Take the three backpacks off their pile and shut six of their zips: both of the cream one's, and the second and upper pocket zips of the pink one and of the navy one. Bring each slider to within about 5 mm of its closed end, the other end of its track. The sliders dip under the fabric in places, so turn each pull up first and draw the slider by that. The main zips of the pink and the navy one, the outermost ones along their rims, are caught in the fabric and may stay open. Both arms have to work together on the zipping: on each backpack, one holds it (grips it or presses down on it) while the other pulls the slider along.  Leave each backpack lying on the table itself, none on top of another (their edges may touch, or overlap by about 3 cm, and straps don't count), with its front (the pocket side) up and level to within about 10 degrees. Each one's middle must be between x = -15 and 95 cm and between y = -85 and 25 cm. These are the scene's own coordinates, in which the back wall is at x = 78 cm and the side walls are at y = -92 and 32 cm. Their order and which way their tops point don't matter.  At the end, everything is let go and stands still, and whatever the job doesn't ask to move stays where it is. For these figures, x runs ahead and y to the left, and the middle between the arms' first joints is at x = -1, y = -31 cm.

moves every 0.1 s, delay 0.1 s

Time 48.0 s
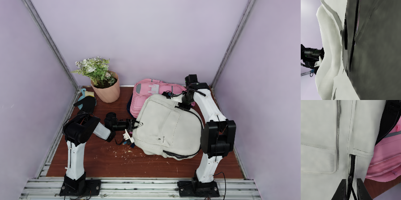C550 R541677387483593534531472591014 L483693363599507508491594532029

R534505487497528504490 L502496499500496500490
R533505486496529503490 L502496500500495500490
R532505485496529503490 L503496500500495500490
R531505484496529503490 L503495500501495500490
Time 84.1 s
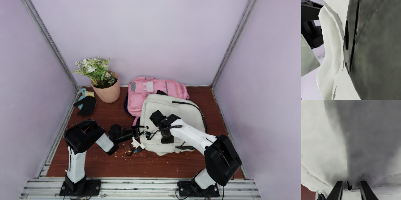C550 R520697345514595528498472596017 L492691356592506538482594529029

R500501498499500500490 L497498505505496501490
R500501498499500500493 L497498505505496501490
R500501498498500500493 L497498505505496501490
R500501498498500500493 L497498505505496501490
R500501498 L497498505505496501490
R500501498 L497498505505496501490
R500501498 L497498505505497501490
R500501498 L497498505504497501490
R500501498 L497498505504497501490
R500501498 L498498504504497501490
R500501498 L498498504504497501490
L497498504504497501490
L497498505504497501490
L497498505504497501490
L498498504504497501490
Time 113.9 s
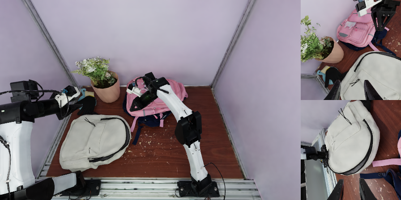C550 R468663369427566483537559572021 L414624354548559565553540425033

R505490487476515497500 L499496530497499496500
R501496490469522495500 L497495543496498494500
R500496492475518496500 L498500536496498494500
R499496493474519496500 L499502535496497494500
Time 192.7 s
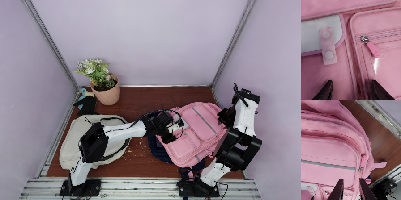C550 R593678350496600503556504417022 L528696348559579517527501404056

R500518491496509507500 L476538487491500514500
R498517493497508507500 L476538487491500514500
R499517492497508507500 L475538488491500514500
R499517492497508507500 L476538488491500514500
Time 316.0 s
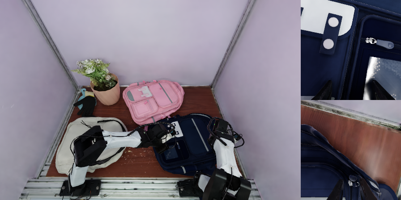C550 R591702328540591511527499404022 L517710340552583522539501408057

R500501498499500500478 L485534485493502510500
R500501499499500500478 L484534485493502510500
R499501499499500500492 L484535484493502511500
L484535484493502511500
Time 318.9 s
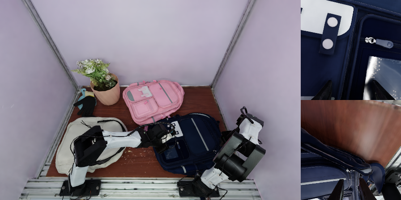C550 R594697328485599493518496402021 L517710341552583522539501408057

R490493499501499506500 L484535484493502511500
R493494499501499505500 L484535484493502511500
R495494499501499504500 L484534485493502511500
R496494499501499503500 L484534484493502511500
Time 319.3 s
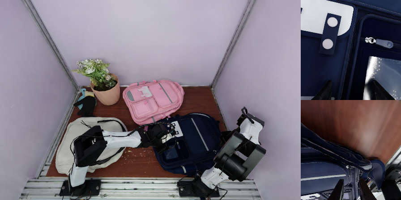C550 R592697327481598493519497402021 L517710341552583522539501408057

R496494500501499503500 L484534485493502511500
R496494500501499503500 L484534485493502510500
R496494500501499503500 L484534485493502510500
R496494500501499503500 L484534485493502510500
R496494500501500503500 L484535484493502511500
R496494499501500503500 L484535484493502511500
R497495500 L484535484493502511500
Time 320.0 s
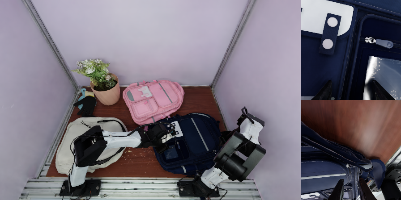C550 R592696327480598493520497402021 L517710341552583522539501408057

R497496500 L484535484493502511500
R497496500 L484535484493502511500
R498496500 L484535484493502511500
R498496500 L484535484493502511500
R498496500 L484534484493502511500
R497496500 L484535484493502511500
R498496500 L484534484493502511500
R498496500 L484534485493502510500
R498496500 L484534485493502510500
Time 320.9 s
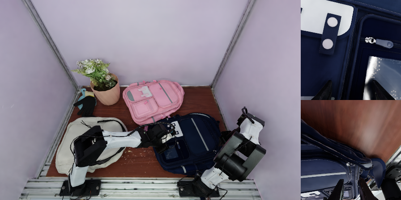C550 R591696327479598493520497402021 L517710341552583522539501408057

R498497500 L484534485493502511500
R499497500 L483535484493502511500
R496509502500500503500 L484535484493502511500
R493519504500500504500 L484534484493502511500
R492523505499500505500 L484535484493502511500
R494526503499500504500 L484534485493502511500
R496523504 L484534485493502510500
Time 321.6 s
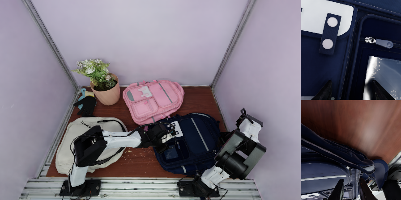C550 R590700327476597492520497402021 L517710341552583522539501408057

R498520503 L484534485493502510500
R498518503 L484534484493502511500
R498517503 L484535484493502511500
R497516502 L484535484493502511500
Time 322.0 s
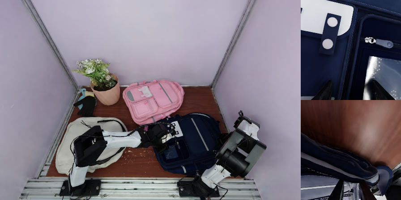C550 R590705328476597492520497402021 L517710341552583522539501408057

R497514501 L484534484493502511500
R498513500 L484534485493502511500
R499513500 L484535484493502511500
R499512500499500500500 L484534485493502510500
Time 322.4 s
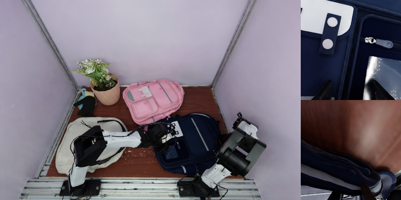C550 R590708328476597492520497402021 L517710341552583522539501408057

R498510500 L484534485493502510500
R498509499 L484534484493502511500
R498508499 L483535484493502511500
R498508500 L484535484493502511500
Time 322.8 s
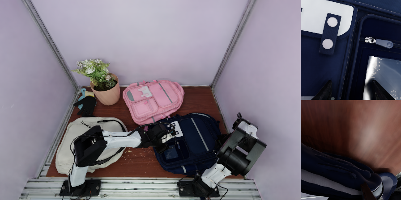C550 R590709328476597492520497402021 L517710341552583522539501408057

R498508500 L484534484493502511500
R498508500 L484534484493502511500
R498508500 L484534484493502511500
R498507500 L484534485493502510500
R498507500500500501479 L484534485493502510500
R498507500500500501479 L484534485493502511500
R499507500500500500491 L484535484493502511500
R499507500500500500491 L484535484493502511500
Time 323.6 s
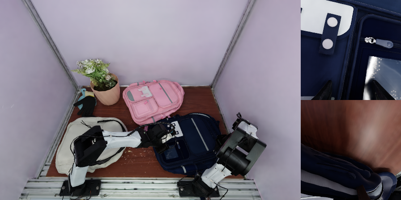C550 R590709328476597492520497402010 L517710341552583522539501408057

R499507500500500500491 L484534485493502511500
R499507500 L484534485493502511500
R499507500 L484534484493502511500
R499507500 L484534485493502510500
R499507500 L484534485493502510500
R499507500 L484534485493502510500
R499507500 L484535484493502511500
R499507500 L484535484493502511500
R499507500 L483535484493502511500
R499502500502500492491 L484535484493502511500
R500497500503500484491 L484535484493502511500
R500497500505500478491 L484535485493502511500
R500496500505500476491 L484534484493502511500
R500496500505500476491 L484534485493502511500
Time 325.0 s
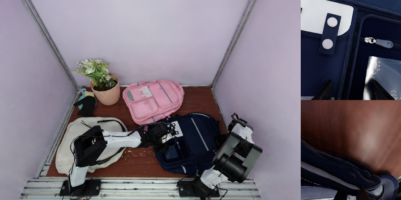C550 R590708328491600496520497402010 L517710341552583522539501408057

R500496500505500475491 L484534484493502511500
R499495499505500476491 L484534484493502510500
R499495499505501476491 L485534485493502510500
R499495499505501476491 L484534484493502510500
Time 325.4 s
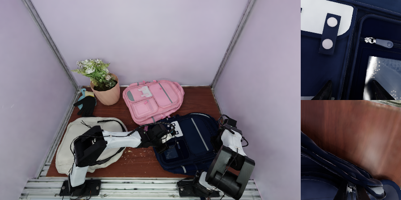C550 R591708328519598502520498402010 L517710341552583522539501408057

R499495498505501476491 L484535484493503511500
R499494498505500475491 L484535484493503511500
R499494498505500475491 L484535484493502511500
R499494498505500475491 L484535484493502511500
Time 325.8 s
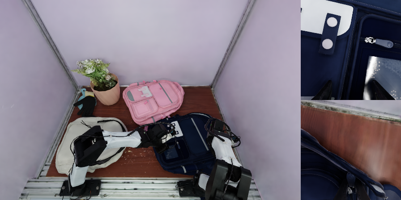C550 R590707328544589506518498402010 L517710341552583523539501408057

R499494498505500476491 L484534484493502510500
R499495499504500483491 L484534484493502511500
R500495499502500491491 L484535484493502511500
R500496499501499497491 L484535484493502511500
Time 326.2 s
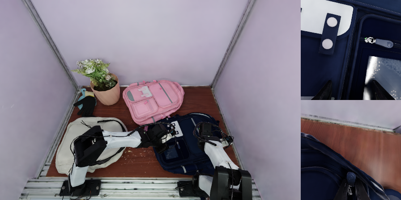C550 R590707328563577510518498402010 L517710341552583523539501408057

R500497500 L484534484493502510500
R500497500 L484534484493502510500
R500497500 L484535484493502511500
R500497499 L484534484493502511500
R500497499 L484535484493502511500
R500497499 L484534484493502510500
R500497500 L484534484493502510500
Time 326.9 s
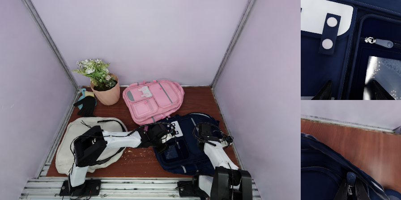C550 R590707328564577510518499402010 L517710341552583523539501408057

R500497500 L484535484493502511500
R500497500 L484535484493502511500
R500497500 L484535484493502511500
R500497500 L484535484493502511500
R500497500 L484535484493502511500
R500497500 L484534484493502511500
R500497500 L484534484493502511500
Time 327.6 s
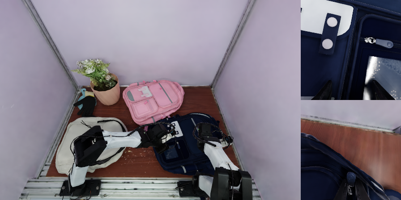C550 R590707328564576511518499402010 L517710341552583523539501408057

R500497501 L484534484493502510500
R500497501 L484534485493502510500
R500497502 L484534485493502510500
R500497502 L484535484493502511500
R500498502501500493491 L484534484493502511500
R499498502503500486491 L484534485493502511500
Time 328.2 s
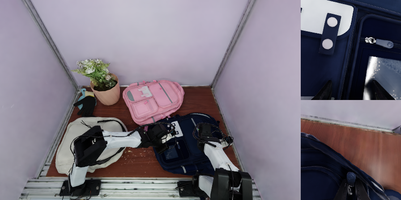C550 R590706327564576511518499402010 L517710340552583523539501408057

R499498501504500481491 L484534485493502510500
R500497502505500479491 L484534485493502510500
R501497502504501485491 L484534485493502510500
R501498502503501492491 L484535484493502511500
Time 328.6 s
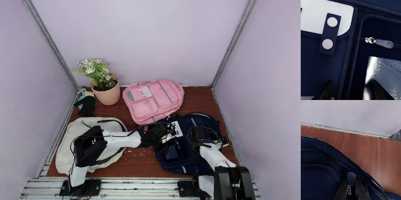C550 R589706327576564514519498402010 L517710340551583523539501408057

R501498503502501496491 L484535484493502511500
R502498503502501497491 L484535484493502511500
R502498503502501498491 L484534484493502510500
R502498503 L484534485493502510500
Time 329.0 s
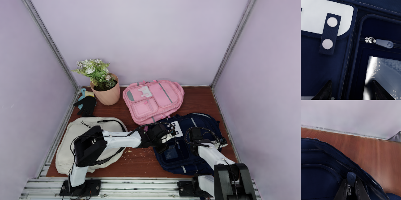C550 R589706327578561514519498402010 L517710340551583523539501408057

R502499502 L484535484493502511500
R502499502 L484535484493502511500
R502499502 L484535484493502511500
R502498502 L484534484493502510500
R502498502 L484534485493502510500
R502499501 L484535484493502511500
R502499501 L484535484493502511500
R502499501 L484534484493502511500
R502499501 L484534485493502510500
R502499501 L484534485493502510500
R502499501 L484534484493502510500
R502499501 L484534484493502511500
R501499501 L484535484493502511500
L484535484493502511500
L484534484493502510500
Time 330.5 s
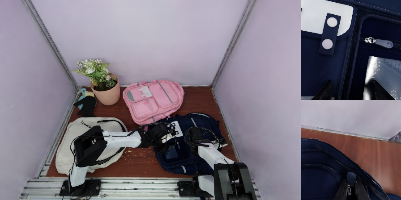C550 R589706327579560514519498402010 L518710341552583523539501408057

L484534484493502510500
L484534484493502511500
L483535484493502511500
L483535484493502511500
R500499500500500500514 L484534484493502511500
R500499500500500500514 L483535484493502511500
R500495500500500500512 L483535484493502511500
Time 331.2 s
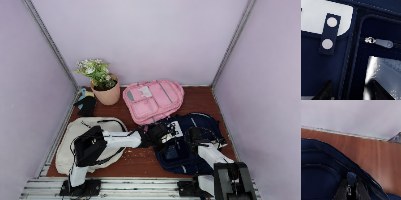C550 R589706328579560515519499402016 L518710341552583523539501408057

R499492500 L484534484493502510500
R500493500499500506500 L484534484493502511500
R501493501498500512500 L483535484493502511500
R501496502496499518500 L483535484493502511500
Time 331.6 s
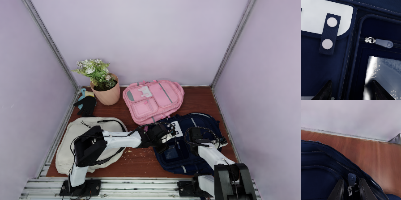C550 R590704328579560515519500402022 L518710341552583523539501408057

R499500501494498521500 L484534484493502511500
R496503501493496523500 L483535484493502511500
R494504501493495524500 L484534484493502511500
R493505501493495525500 L484534484493502510500
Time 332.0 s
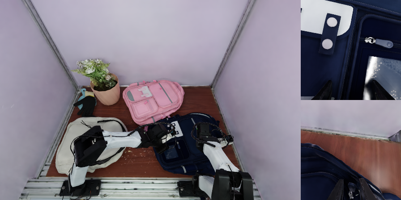C550 R592702328570571511515500401022 L518710341552583523539501408057

R492506502494494525500 L484534484493502511500
R492508503495494526500 L484534484493502511500
R491509503495494526500 L483535484493502511500
R489507503496494521500 L484534484493502510500
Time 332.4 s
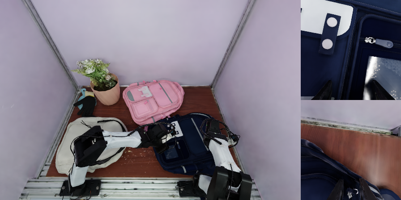C550 R593703328554584506515498401022 L518710341552583523539501408057

R487505504498493515500 L484534484493502510500
R487503503499494511500 L483535484493502511500
R490501502500496508500 L483535484493502511500
R493500503501497506500 L483535484493502511500
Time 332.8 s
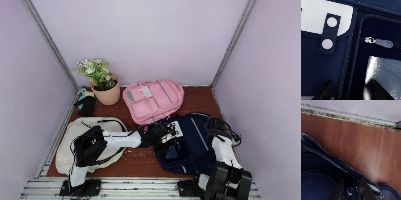C550 R592705328545589505518496402022 L518710341552583523539501408057

R496499504502498504500 L483535484493502511500
R496499504502498504500 L483534484493502511500
R496499504502499504500 L483535484493502511500
R496499503501498504500 L483535484493502511500
R496499503501498504500 L484534484493502511500
R496499502501499504500 L483535484493502511500
R496499502501499504500 L483534484493502511500
R495499503501499504500 L484534484493502510500
R496499503501499504500 L484534484493502511500
R496499503501499504500 L483535484493502511500
R496499503501499504500 L483534484493502511500
R496499503502498504500 L484534484493502511500
R496498503502498504500 L484535484493502511500
R496499503502499504500 L484534485493502510500
R496499503501499504500 L484534485493502510500
R496499503501499504500 L484534484493502511500
R496499503501499504500 L483535484493502511500
R496498503502498504500 L483534484493502511500
R496498503502498504500 L484534485493502510500
R496498503502499504500 L484534484493502511500
R497498503502499503500 L483535484493502511500
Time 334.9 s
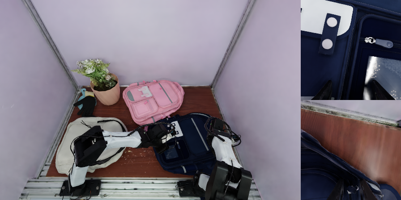C550 R591705328543590505520496402022 L518710341552583523539501408057

R497498503502499503500 L483534484493502511500
R497497503502499503500 L484534484493502511500
R497498503502499503500 L484534484493502511500
R498498503502499503500 L484534484493502510500
R498498503502499503500 L484534485493502510500
R497498503502499503478 L484534485493502510500
R497497503502499503478 L483535484493502511500
R497498503502499503489 L483535484493502511500
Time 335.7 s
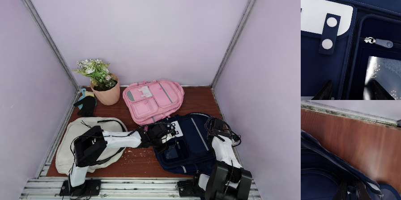C550 R591705328543590505519496402012 L518710341552583523539501408057

R497498503502499503489 L483535484493502511500
R497498504502499503489 L483535484493502511500
R497498503502499503490 L483535484493502511500
R497498503502499503490 L483534484493502511500
R497498503502499503490 L483535484493502511500
R497498503502499503490 L483535484493502511500
R497498503502499503490 L483534484493502511500
R497498504502499503490 L483535484493502511500
R497498504502499502490 L483534484493502511500
R497498504 L483534485493502511500
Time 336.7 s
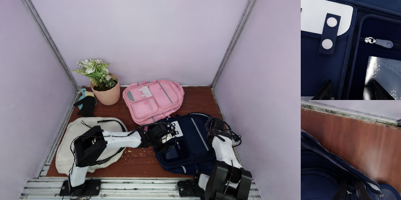C550 R591705328543590505519496402012 L518710341552583523539501408057

R498498504 L483534484493502511500
R498497504 L484534484493502510500
R498497504 L484534485493502510500
R498498504 L484534485493502511500
R498497504 L483534484493502511500
R498497504 L483534484493502511500
R498498504 L484534485493502510500
R498498504 L484534485493502510500
R498497504 L483534484493502511500
R498498504 L483534484493502511500
R498498504 L483534484493502511500
R498497504 L484534485493502510500
R498497504 L484534485493502510500
R498497504 L483534484493502511500
R498497504 L483535484493502511500
R498497504 L483535484493502511500
R498498504 L483534485493502511500
R497497503503499495490 L483534484493502511500
R497496503504499489490 L483534484493502511500
R496496501505499484490 L484534485493502510500
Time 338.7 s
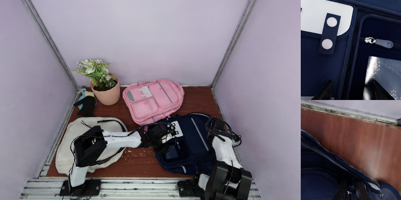C550 R591705328543590505519496402012 L518710341552583523539501408057

R496497500505500481490 L484534484493502510500
R497498500505500480490 L484535484492502511500
R497499500505500480490 L483535484492502511500
R507499505505493485490 L483535484492502511500
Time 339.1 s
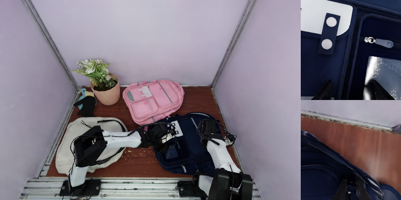C550 R590704328558581508519497402012 L517710341551583523539502408057

R516498510504486491490 L484534484492503510500
R523496517503480494490 L484534484492503510500
R526496522502477495490 L484534484492502510500
R524496526502475494490 L484535485493502510500
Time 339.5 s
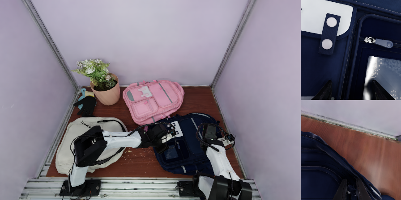C550 R592704329560578518531498405012 L517710340552583523538501408057

R523497528503475494490 L484534485493502510500
R521497530504475494490 L483534485492502511500
R519496531504475494490 L483535485492502511500
R516497531505476495490 L483534485492502511500
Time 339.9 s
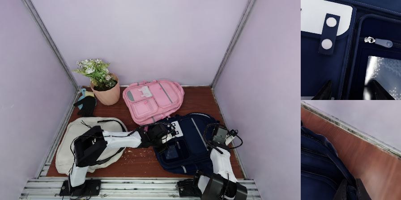C550 R598704334554578531552498415012 L518710340552582523538501408057

R513497529505478495490 L483534485493502510500
R510497527505481496490 L483534485493502510500
R507497521505487497490 L483534485493501511500
R506497518504489497490 L482535485492501511500
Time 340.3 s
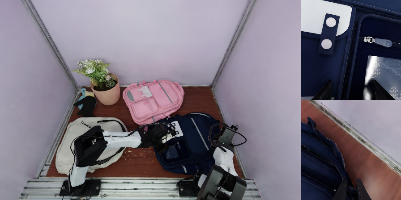C550 R602704340549577542567497426012 L518710340552582523538501408057

R505497517504490498490 L482535484492502511500
R505497518504489498490 L483534485492502511500
R504497518504489499490 L483534485492502511500
R504497518504489499490 L483534485492502511500
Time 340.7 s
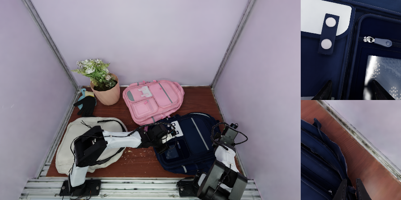C550 R603704343545577546574497432012 L518710340552582523538501407057

R503497516504491499490 L483534485492502511500
R502497514504494499490 L483534485492502511500
R501497511504496499490 L483534485492501511500
R501497510504497499490 L483534485492501511500
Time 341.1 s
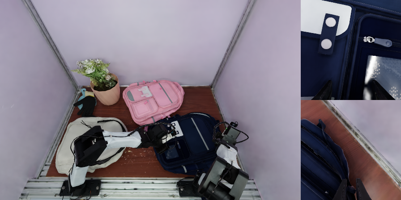C550 R604704345542577548578497437012 L518710340552582523538501407057

R501498509504498499490 L483534485492502511500
R501498509504497499490 L483534485492502511500
R501497509504498499490 L483534485492502511500
R501498509504498499490 L483534485492501511500
R501497509504498499490 L483534485492502511500
R502498509504498499490 L483534485492502511500
R502498509504498499490 L483534485492502511500
R501498509504498499490 L483534485492502511500
R501498508504498499490 L483534485492501511500
R501498508504498499490 L483534485492501511500
R502497508504498499490 L483534485492502511500
R501498508504498499490 L483534485492501511500
R501498508504498499490 L483534485492501511500
R501498509504498499490 L483534485492502511500
R501498508504498499490 L483534485492502511500
R501497509504498499490 L483534485492501511500
R501498508504498499490 L483534485492501511500
R501498508504498499490 L483534485492502511500
R501498508504498499490 L483534485492502511500
R501497508504498499490 L483534485492502511500
R501498509504498499490 L483534485492501511500
R501498508504499499490 L483534485492501511500
R501498507504499499490 L483534485492502511500
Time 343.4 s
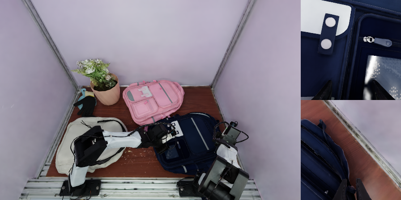C550 R604704345542576549578497438012 L518710340552582523538502407057

R502498506504499499490 L483534485492501511500
R502498506504499499490 L483534485492501511500
R503498515504492499490 L483534485492502511500
R504498524504484499490 L483534485492502511500
R504497532504477500490 L483534485492502511500
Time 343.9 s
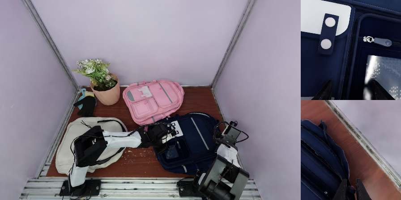C550 R604704347540576551581497441012 L518710341552582523538502408057

R503498534503474500490 L483534485492501511500
R500498534504473500490 L483534485492501511500
R498498534504473500490 L483534485492501511500
R495498533504473501490 L483534485492502511500
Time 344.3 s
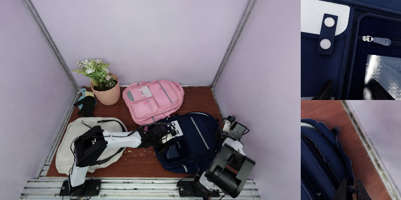C550 R606704355526576559593498462012 L518710341552582523538502407057

R493498532504473501490 L483534484492502511500
R490498531503473502490 L482534484492501511500
R488498530503473502490 L482534485492501511500
R485498529503472502490 L482534485492501511500
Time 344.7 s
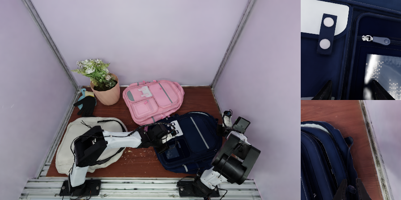C550 R605704365510576564599498488012 L518710341552582523538502407057

R483498528503472502490 L482534485492501511500
R481498527503472502490 L482534485492501511500
R479498526503472502490 L482534485492501511500
R477499524502472502490 L482534485492501511500
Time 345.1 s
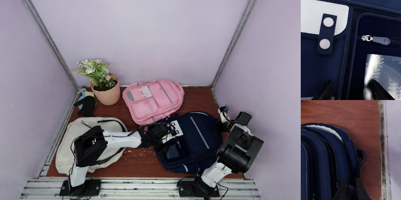C550 R603704373492576564599499513012 L518710341552582523538502407057

R475499523502472503490 L482534485492501511500
R472499521501472503490 L482534485492501511500
R470499520501471503490 L482534484492501511500
R468499517500473503490 L482534485492501511500
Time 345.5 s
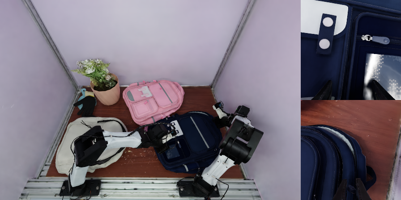C550 R598704380476576560592499538012 L518710341552582523538502407057

R466499514500474503490 L482534485492501511500
R464500511499475503490 L482534484492501511500
R462500510499474503490 L482534485492501511500
R459500509499474503490 L482534485492501511500
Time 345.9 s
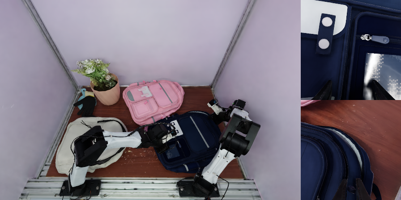C550 R593704386465578552582499557012 L518710341552582523538502407057

R456500507499473503490 L482534485492501511500
R454500504499473504490 L482534484492502511500
R452500501499473504490 L482534484492502511500
R451500498498474504490 L482534484492502511500
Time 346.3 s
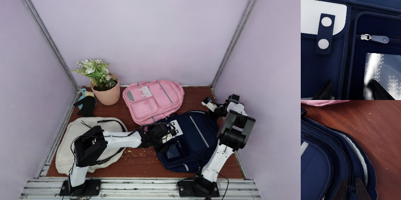C550 R586704390457580543567497574012 L518710341552582523538502408057

R450500495497474505490 L482534484492502511500
R448501492495474505490 L482534484492502511500
R447501488494474506490 L482534484492502511500
R447500484494475506490 L482534484492502511500
